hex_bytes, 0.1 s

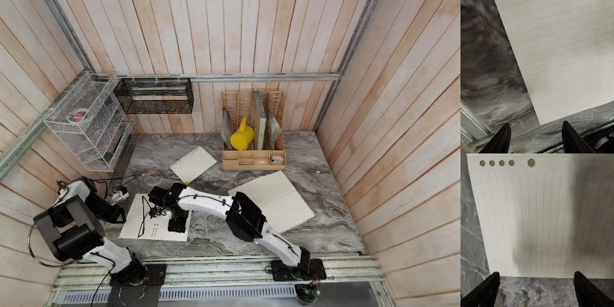R -219 834 315, -13 99 1, 5 0 100, 80. L -486 823 319, 18 98 -5, 94 -19 -28, 57. Camera 879, -1 77 64, 100 1 0

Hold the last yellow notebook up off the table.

7EC81D84280080080023782880184B800800800615
